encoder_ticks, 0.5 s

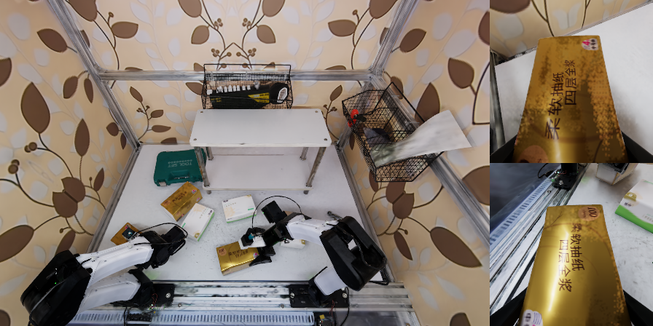R joints 33 87 33 -21 -48 -68, 137 -60 40, -26 73 -63, 94 33 -1, 83. L joints -37 66 20 -51 -48 -99, 155 345 35, 37 66 -66, 87 -50 -2, 78. Camera -140 -59 887, 65 1 -76, 0 -100 -1
2425,3037,2427,1807,1501,1270,83,1629,2804,2270,1463,1498,921,78

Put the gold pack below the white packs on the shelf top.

2420,2988,2465,1708,1517,1275,68,1630,2759,2537,1241,1471,1039,73
